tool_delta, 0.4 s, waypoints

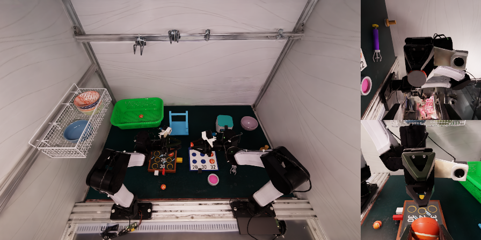R 65 670 396, -100 5 5, 5 0 100, 29. L -13 664 397, 100 -1 3, -1 -100 -4, 43. Camera 874, -1 76 65, 100 1 0

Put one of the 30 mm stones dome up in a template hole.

R445501481478459522496 L500499500501497495501
